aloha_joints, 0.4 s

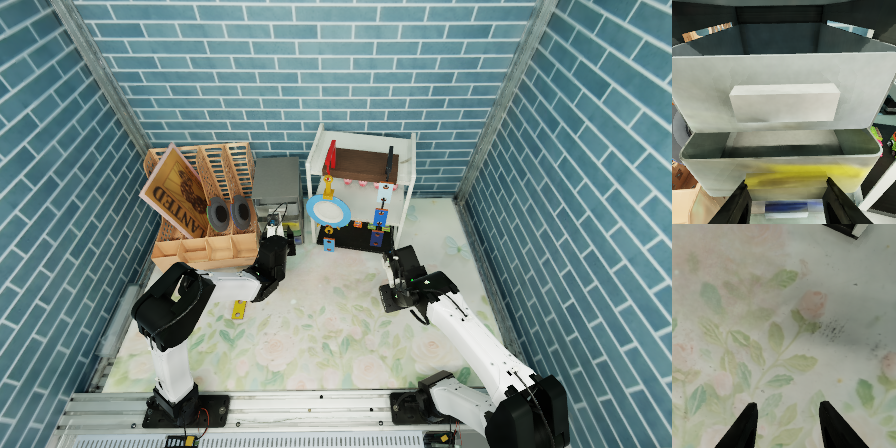R joints 21 64 50 -52 3 6, 243 -221 136, 40 10 -91, 25 -97 0, 45. L joints -34 111 55 41 -37 -9, 472 104 143, 98 5 -21, 6 -100 0, 50. Camera -128 -60 894, 64 -1 -77, -1 -100 1
[-0.594, 1.931, 0.959, 0.713, -0.639, -0.156, 0.54, 0.368, 1.110, 0.880, -0.908, 0.056, 0.105, 0.49]

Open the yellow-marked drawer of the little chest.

[-0.713, 1.769, 0.741, 0.743, -0.760, -0.207, 0.42, 0.368, 1.110, 0.880, -0.908, 0.056, 0.105, 0.48]
